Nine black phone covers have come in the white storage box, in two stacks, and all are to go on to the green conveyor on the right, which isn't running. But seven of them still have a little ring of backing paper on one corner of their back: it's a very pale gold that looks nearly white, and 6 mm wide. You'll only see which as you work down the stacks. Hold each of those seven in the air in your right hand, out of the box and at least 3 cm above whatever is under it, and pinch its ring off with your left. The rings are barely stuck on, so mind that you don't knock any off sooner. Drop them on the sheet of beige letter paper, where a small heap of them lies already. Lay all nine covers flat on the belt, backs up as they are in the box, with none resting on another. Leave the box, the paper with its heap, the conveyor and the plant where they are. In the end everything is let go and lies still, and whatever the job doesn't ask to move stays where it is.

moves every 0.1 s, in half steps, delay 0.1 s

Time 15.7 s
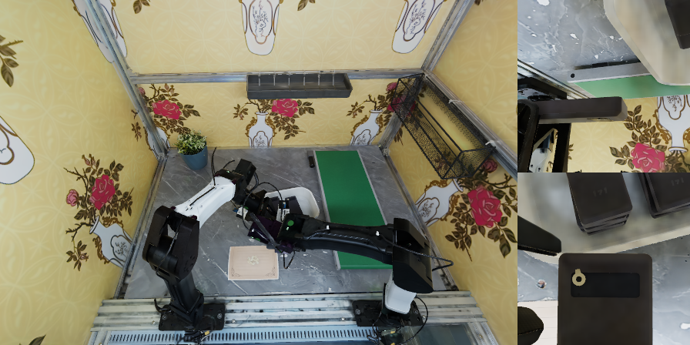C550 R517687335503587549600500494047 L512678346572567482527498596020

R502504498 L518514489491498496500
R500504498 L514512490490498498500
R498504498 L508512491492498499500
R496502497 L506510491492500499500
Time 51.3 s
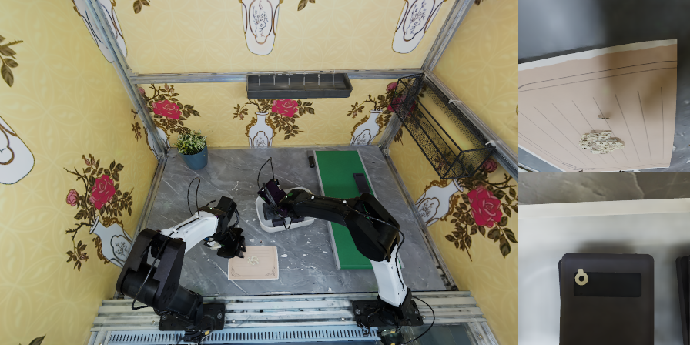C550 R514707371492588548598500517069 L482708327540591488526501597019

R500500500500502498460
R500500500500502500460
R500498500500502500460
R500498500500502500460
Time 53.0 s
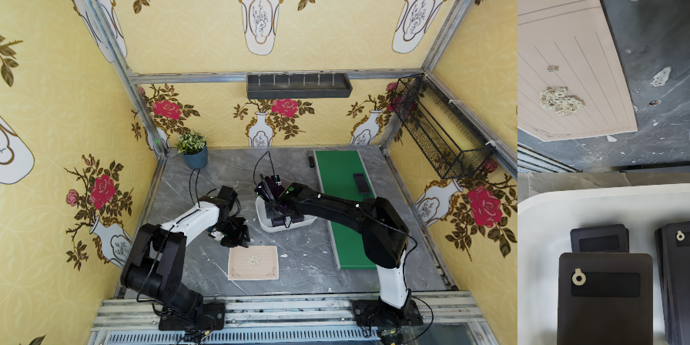C550 R513691361495588546599499513047 L489698337551585489525497597019

R523476415504520501490 L543440530481502468500
R525482417504522501490 L545436534484502467500
R525478419506522503490 L544436536484502467500
R523472417506522503490 L553440532485500469500
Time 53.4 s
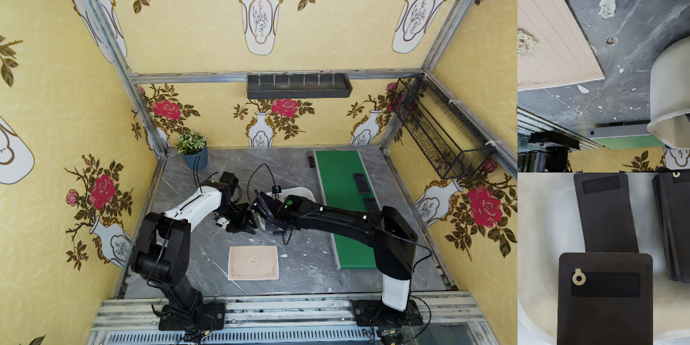C550 R514691349499589546600497507047 L494689343561578485526498597019

R523470419508524503490 L561448525485500471500
R524474423506522503490 L564454518485500473500
R525478450506518503490 L549470509485500479500
R527480476506514501490 L549484499486500485500
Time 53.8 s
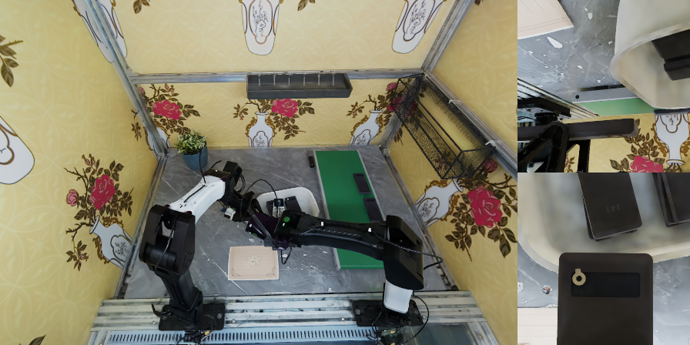C550 R514690335502589546600498499047 L502681348571568482527497596019

R525478494506510501490 L546496494489498492500
R520478500506506501490 L550500495493498495500
R520478502506504501490 L545500498495498493500
R518478501506502501490 L536502502495496493500
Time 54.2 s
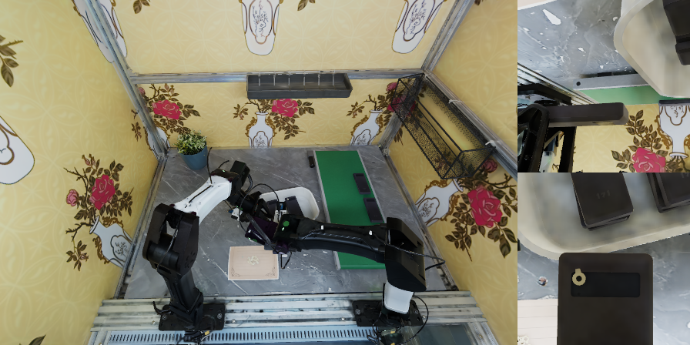C550 R515690334504588546600498495047 L508680346572567480527500596019

R514480501 L530504501495496495500
R508488501 L529504499495498495500
R504498501 L527506497495498495500
R502504500 L527506499
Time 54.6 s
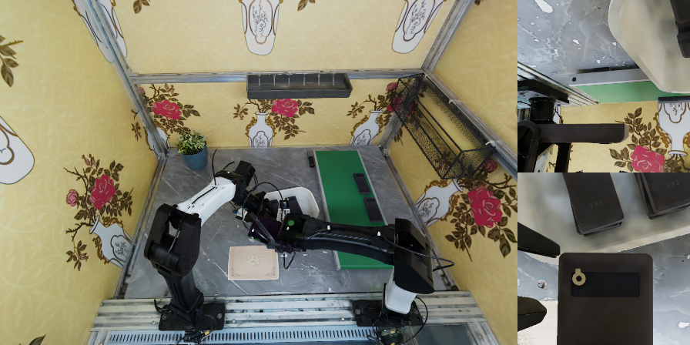C550 R517687335503587549600499494047 L512680346572566480526500596019

R502504498 L523506498
L518506499
L512506500
L508506501
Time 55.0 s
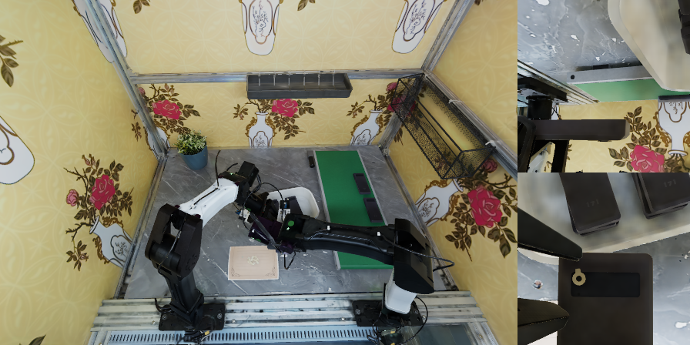C550 R517687335504587549600498494047 L514680346573566481526500597019

L508506499
L508506499
L508506499
L506504499
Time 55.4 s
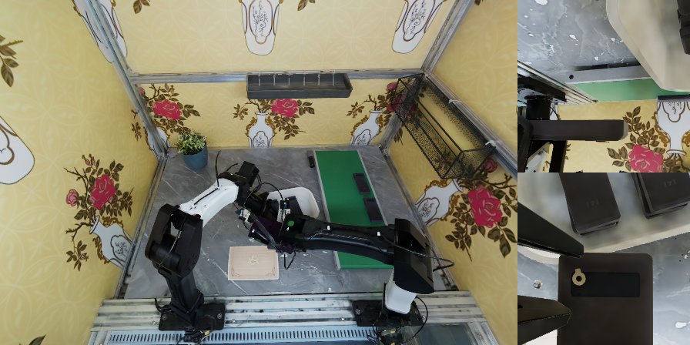C550 R517687335504587549600498494047 L514680346573566481525500597019

L504504499
L502506498
L502504498
hold
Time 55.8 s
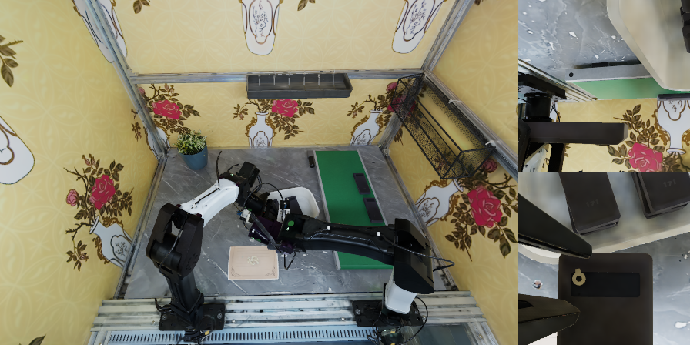C550 R517687335504587549600498494047 L515681346574565480525501597019

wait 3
L502506500
L504510499
L506514499
L504516499
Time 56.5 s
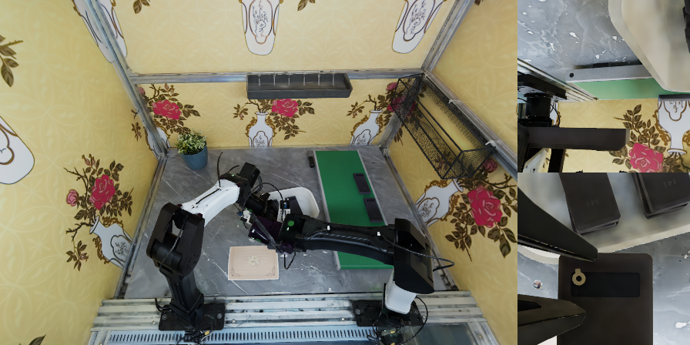C550 R517687335504587549600498494047 L515682345574564479526501597019

L504518503
L502516502
L502510502
L500504502
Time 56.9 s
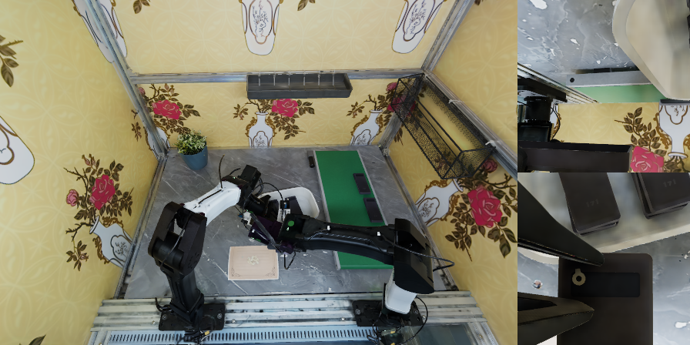C550 R517687334504587548600498494047 L516684345574564479526502597019

L500504502
L500504502
L498504502
L498504502
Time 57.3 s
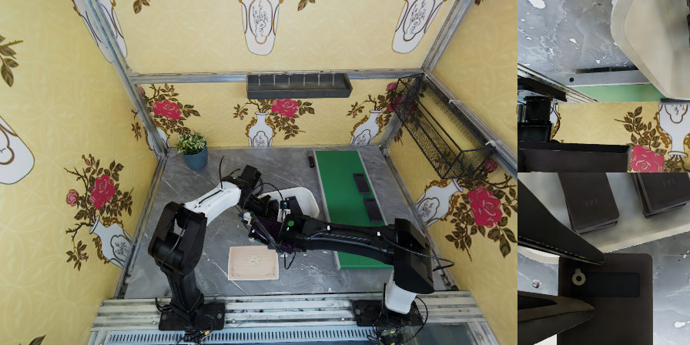C550 R518687334504587548600498494047 L516684345574564479526501597019

hold
L498504502
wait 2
L498502502502500502480
L498502502502500502480
L498502500500500502494
hold
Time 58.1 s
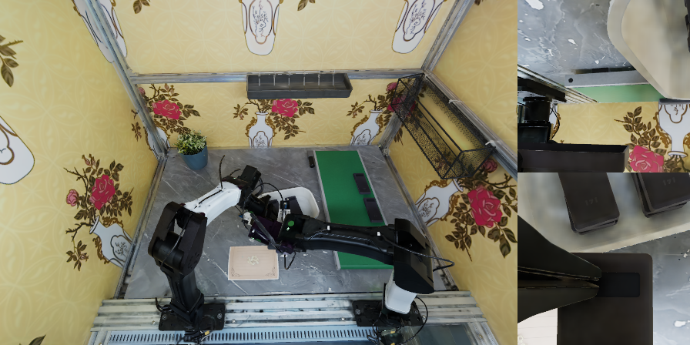C550 R517687334504588548600498494047 L516684345574564480526501597003

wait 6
L494486501
L489470502
R530502503 L471472503501500504498
R560504507 L457476502503502505498
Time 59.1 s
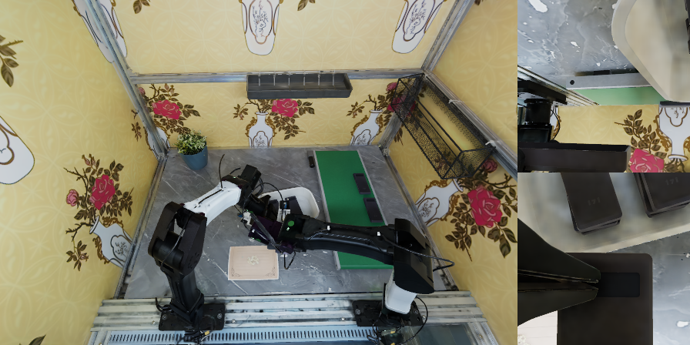C550 R517687334502587549600500495047 L515684345572566479526502597003

R589508504 L443480502503500505498
R568506508 L455480500
R558506506 L460478499506502501498
R558510506500494502490 L458478495510504502498
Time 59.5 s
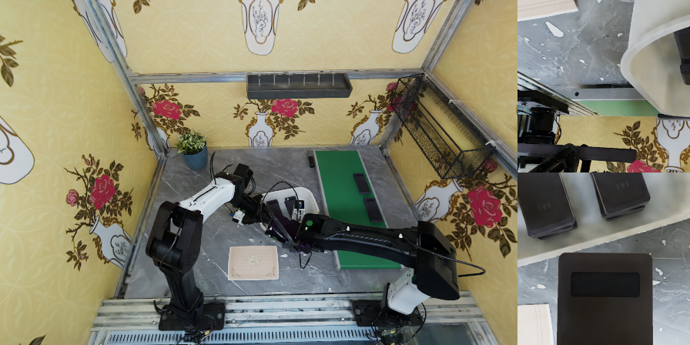C550 R530687336505587549600499492047 L507685346568570479525505597003

R579514504498492500490 L446478496509504504498
R558508504498494500490 L458476496510502502498
R550508505498492502490 L462484485509502504498
R554514504498492502490 L463494477511504506498
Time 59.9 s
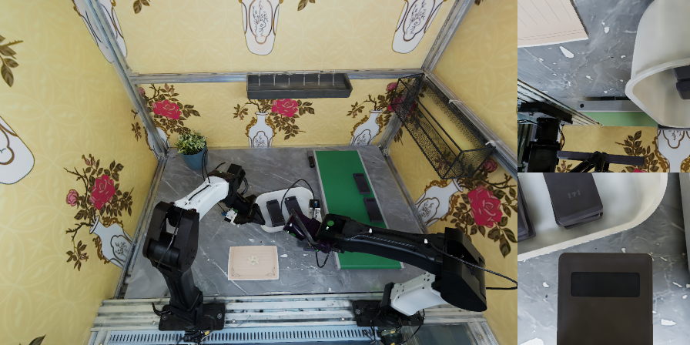C550 R542688337505586550600499493047 L500686346565573479525505597003

R575520501496492501490 L459504470511502508498
R557512502496494501490 L467498482509502506498
R548510503496490501490 L471502481511500506498
R553514501496490501490 L475506479513502506498
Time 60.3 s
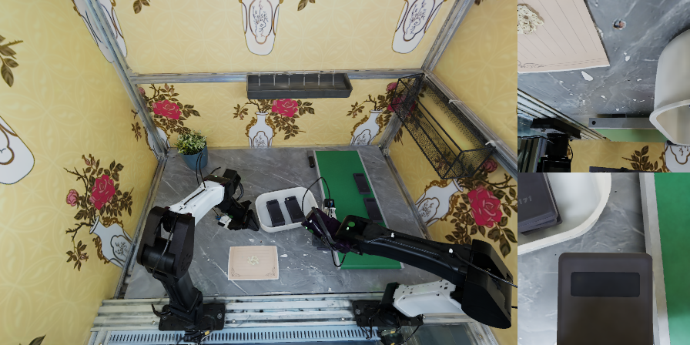C550 R553689337505586550600499493047 L495689341560577479526506596003

R571520499494490501490 L473516471513500508498
R553514499496490501490 L480506484514500502498
R547512500496488501490 L484508489516500503498
R550516503496486501490 L486512487515500505498
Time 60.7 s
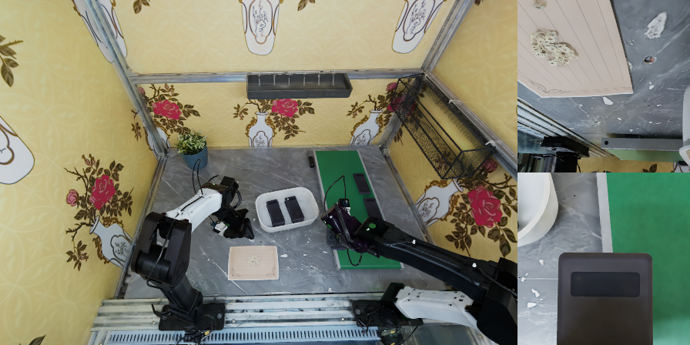C550 R565690338505587550600498493047 L490694336554581479526507596003

R569518502496488501490 L484520479515500507498
R547514500496488501490 L490510488515500505498
R540512501495484503490 L490510490515500505498
R546516504495484503490 L492514488515500505498
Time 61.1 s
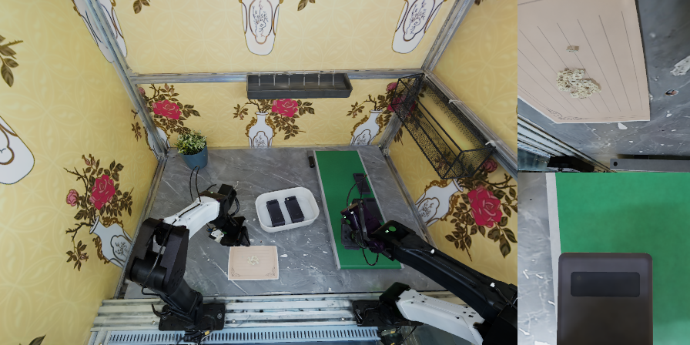C550 R577691338505587549600498493047 L487699331549585481526506596003

R566518506495486503490 L488522477515498509498
R542514504497484504490 L493514484513498504498
R535512506499480504490 L494514489513498504498
R539514507499478504490 L492516490515498507498
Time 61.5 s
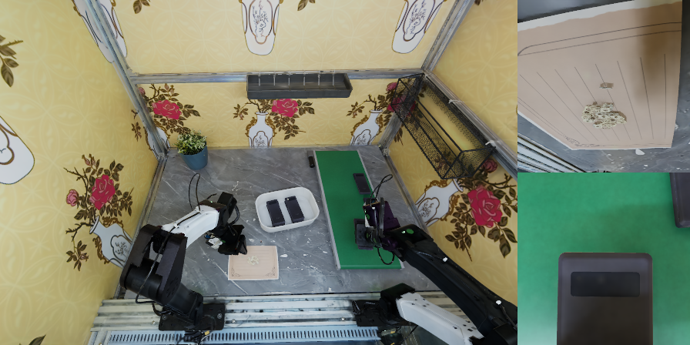C550 R589692339506587548600498492047 L484704326544588483527506596003

R561514509499482504490 L489524482515498509498
R537510509499482504490 L492514488513498506498
R534512512501478506490 L499500504512496500498
R536516515503476507490 L507490516511496496498
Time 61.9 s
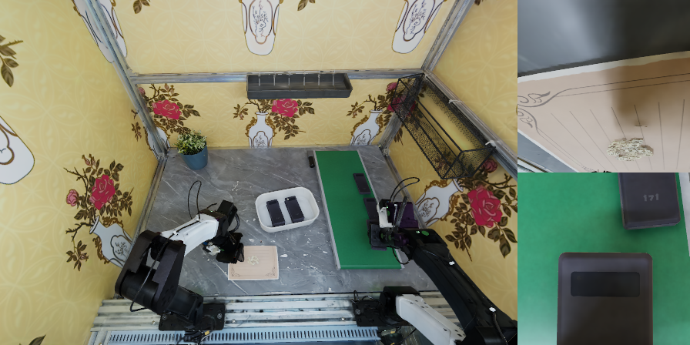C550 R600693339507588547600497492047 L481709322538591484527506596003

R552522515503482507490 L510488514509498494498
R534520514503480507490 L508488510509498494498
R509528516503476507490 L509488508507498493498
R495536517505478507490 L507488505505498495498
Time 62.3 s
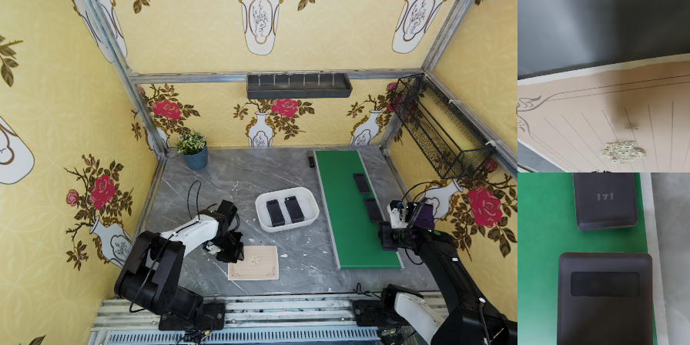C550 R611696339507589546600497491047 L482709323538591487526502596003

R491542515505482507490 L508492503
R493538515505486507490 L506496501
R495526517507490505490 L506496501
R494520519507490505490 L504496501
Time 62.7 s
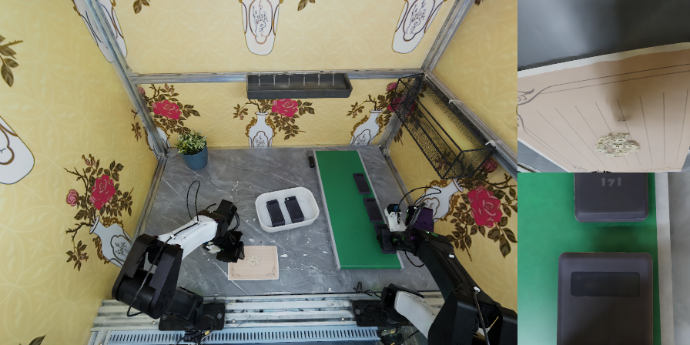C550 R611702339504589545600497496047 L482708324539591488525501597003

R493518517507492507490 L504498501
R494520513507492507490
R494522511505492507490
R492522511505492507490
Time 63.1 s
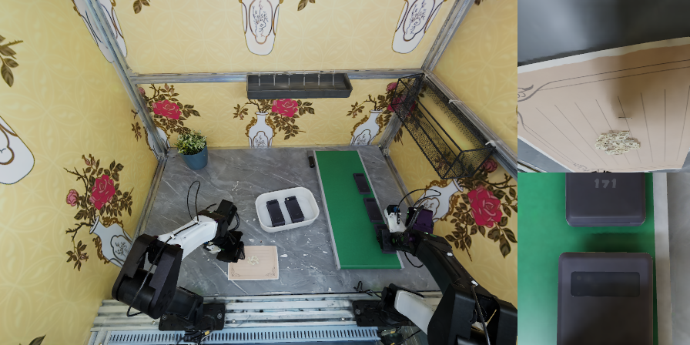C550 R613705339504589546600497497047 L482708324540591488526501597003

R490514512505492507490
R488508512504494509490
R488506510504494509490
R486506508504494509490
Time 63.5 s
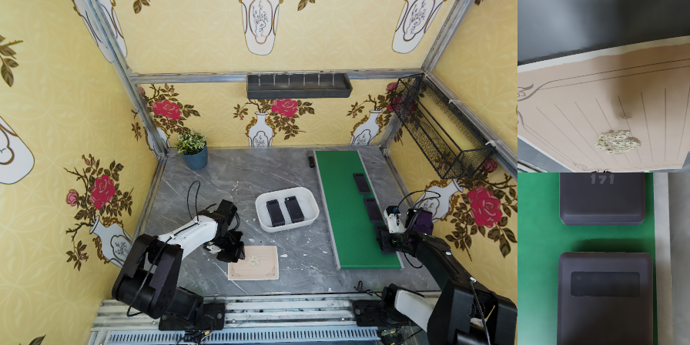C550 R613706340504588547600497497047 L482708323540591488526501597003

R486506508503494509490
R486506508503494509490
R489506506503494507490
R491504504503496505490
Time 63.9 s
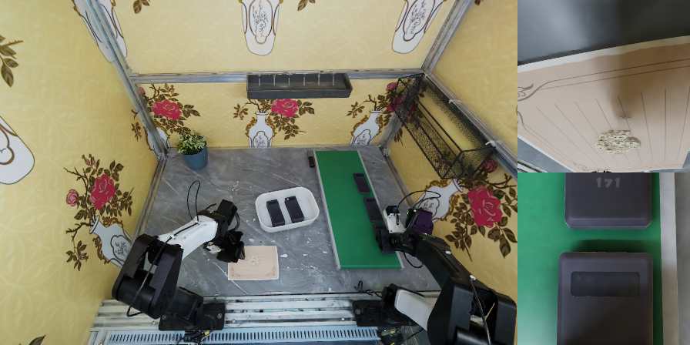C550 R612707340501588547600499499047 L482708323540591488526501597003

R495500503
R498500502
hold
hold
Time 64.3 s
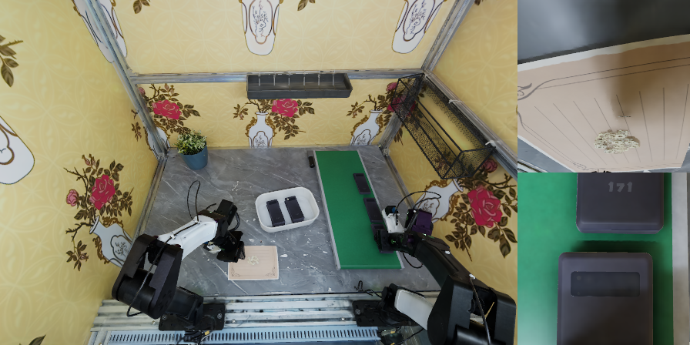C550 R611707341499587549600501500047 L482708324540591488526501597003

hold
hold
R500500498498500500515 L498500500500500500518
R500500498498500500515 L498500500500500500518
R500500498498500500514 L498500500500500500513
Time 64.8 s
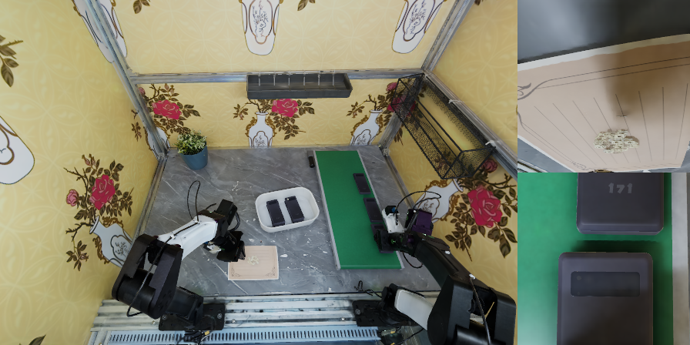C550 R611707341499587549600501500060 L482708324540591488526501597019

hold
hold
hold
hold
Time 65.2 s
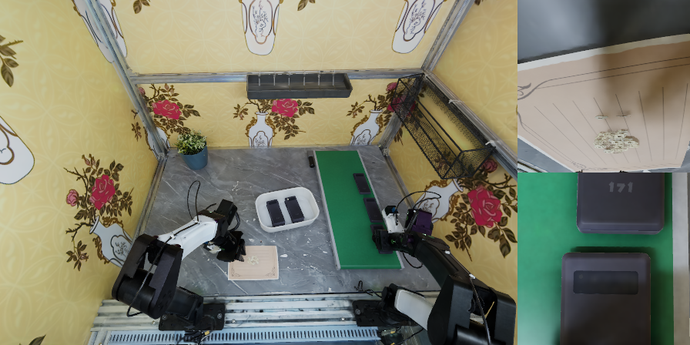C550 R611707341499588548600501500061 L482708324540591488526501597019

hold
R502478500
R502458502
R495430507
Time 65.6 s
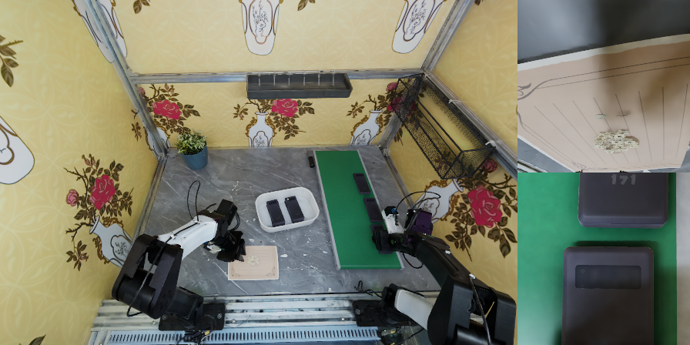C550 R611706340498588547600502500061 L482708324540591488526501597019

R484412509
R479420504500500498500
R453450504498498502500
R434476504493500503500
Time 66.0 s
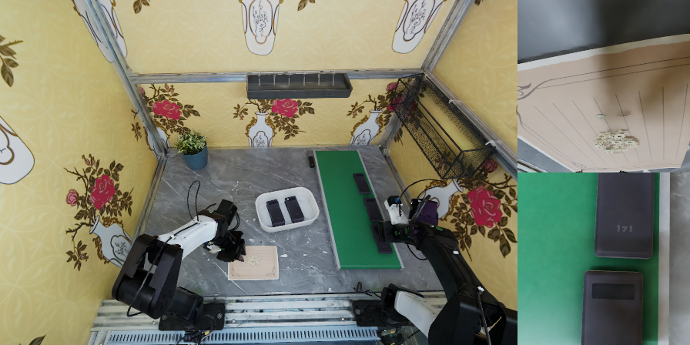C550 R608693344499587550600499504061 L482708324540591488526501597019

R423490511493500503500
R425488519498504502500
R430486528502506500500
R432486530504508501500
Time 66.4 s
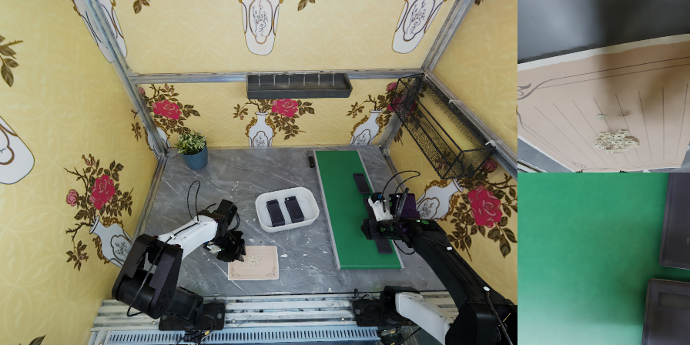C550 R595692345495589546599500511061 L482708324540591488526501597019

R430484536506508501500
R429482542508508501500
R429480544510508502500
R427480546510508502500
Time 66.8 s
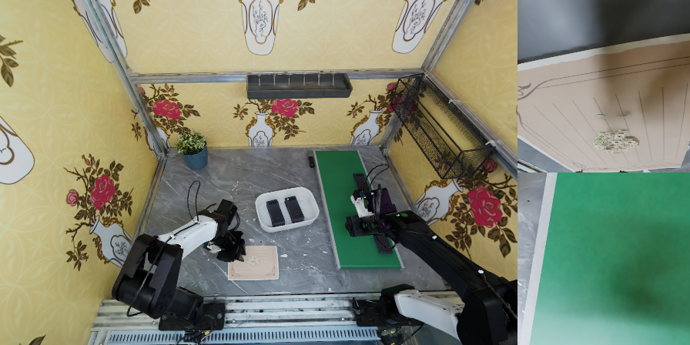C550 R580693348493590543599500516061 L482708324540591488526501597019

R423480545510506502500
R423480545510506502500
R421480545510506502500
R421480543510506502500
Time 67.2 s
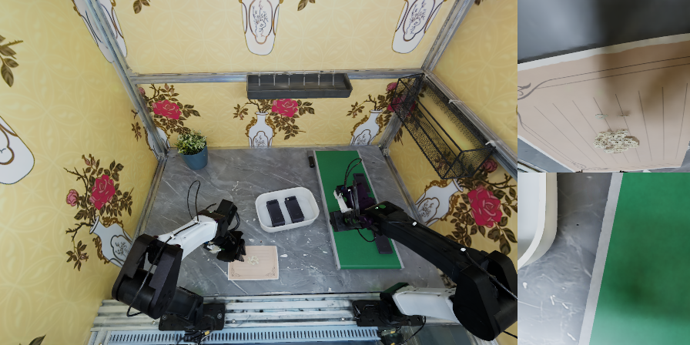C550 R567692353492590543598499519061 L483708324540591488526501597019

R421482543509504504500
R419484542509504504500
R420484540509502504500
R422484539508502503500
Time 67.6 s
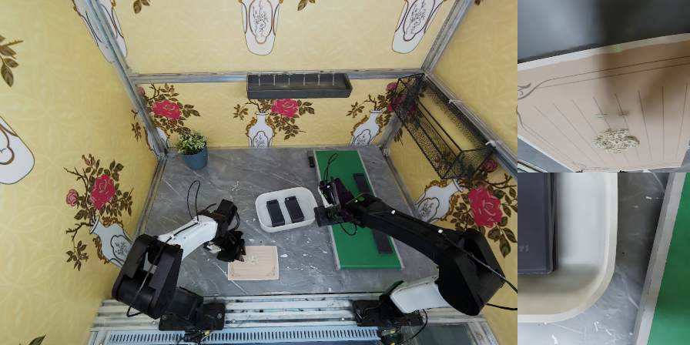C550 R554691357491590543597499523061 L482708324540591488526501597019

R446484531508504503500
R456486529508506501500
R464490522506506501500
R462492522506504501500
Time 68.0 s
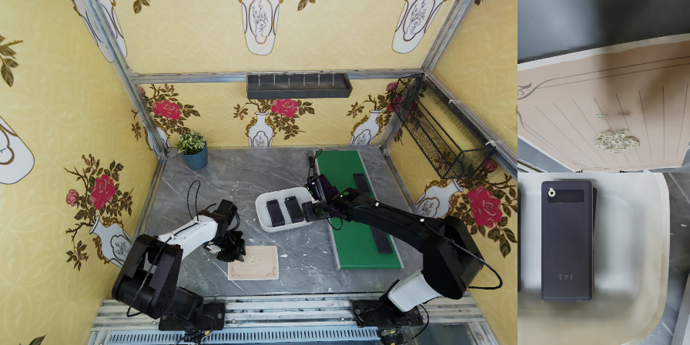C550 R545690361489589545597500524061 L482708324540591488526501597019

R467494516
R473494515504504499500
R477492514
R479492513504504499500
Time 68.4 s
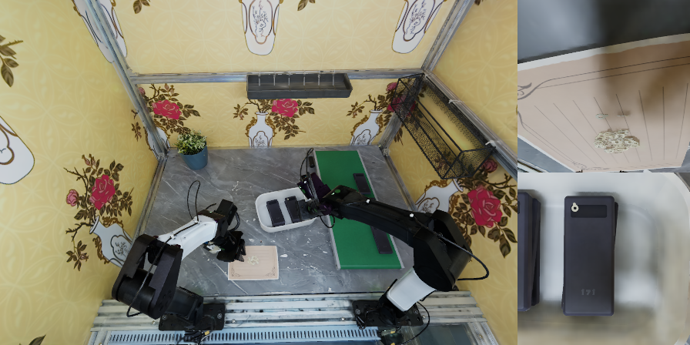C550 R540690363488589545597500525061 L482708324540591488526501597019

R484494511
R484496511504504501500
R484496511
R488496508
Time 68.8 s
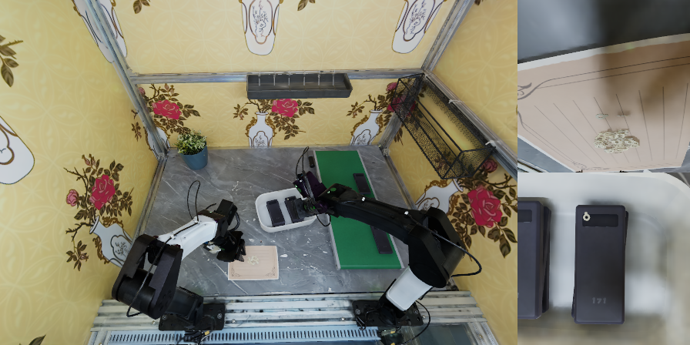C550 R538690364488589545597500526061 L482708324540591488526501597019

R490494508
R495494507
R495494507
R495496507
R495496507
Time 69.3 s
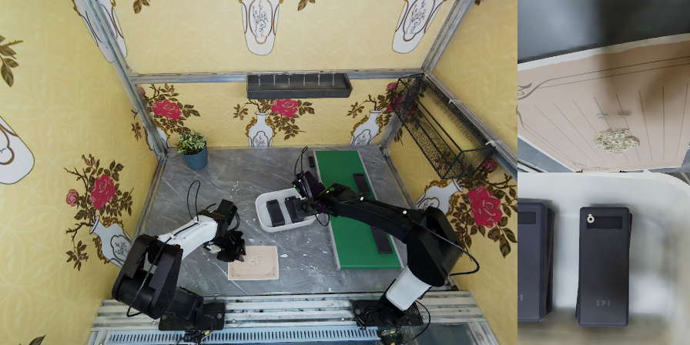C550 R537689364488588545597500526061 L482708324540591488526501597019

R497496506
R499496504
R499496504
R497498504
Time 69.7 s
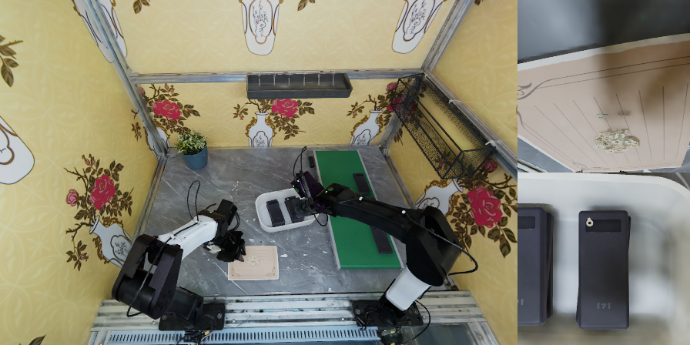C550 R537689364489588546597500524061 L482708324540591488526501597019

R498498502
hold
hold
R495524517500498500509
R491548537500498500509
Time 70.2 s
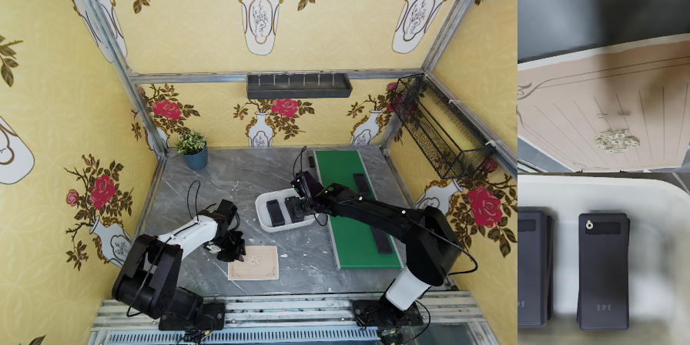C550 R536689365489588547597500524065 L482708324540591488526501597019

R489566549500496500505
R490554543
R493540537
R490530531503496505500
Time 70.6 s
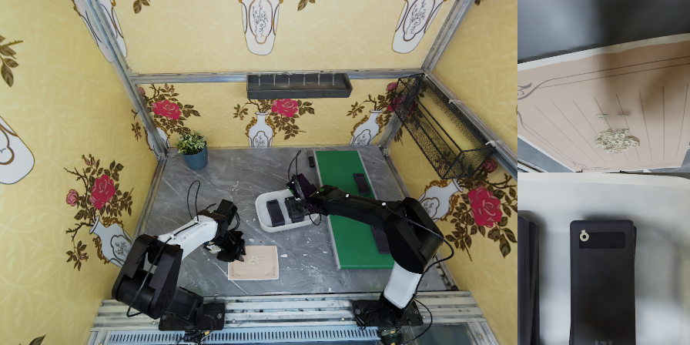C550 R535700370491588546597498523069 L482708324540591488526501597019

R489532525501494504500
R494536519
R495530515
R498522514
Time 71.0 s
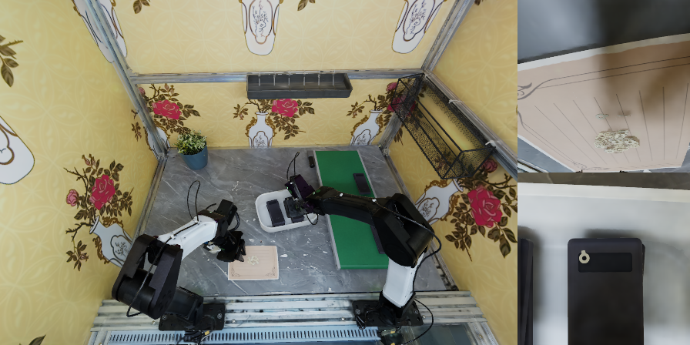C550 R534704373490588546597498524069 L482708324540591488526501597019

R498520512
R500522510
R501524508
R501524508
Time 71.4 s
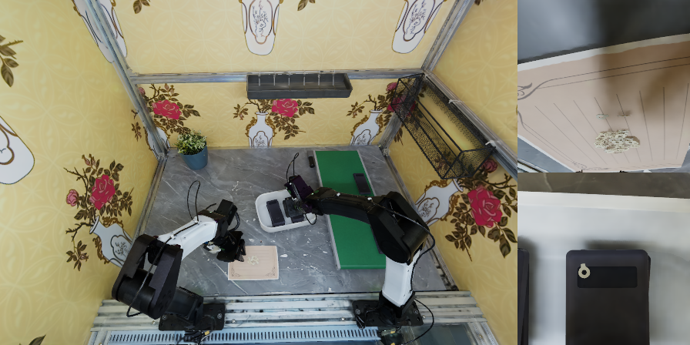C550 R533707375489588547597499524069 L482708324540591488526501597019

R501518504
R502512502
R504508501
R504508499
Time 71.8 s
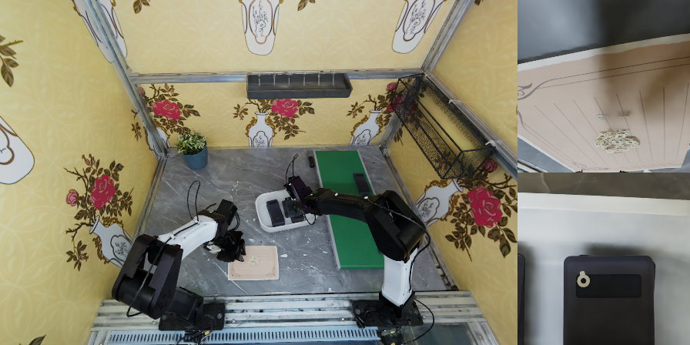C550 R533709376489587547597499524069 L482708324540591488526501597019

R504508499
R504508499
R505508497
R505508497
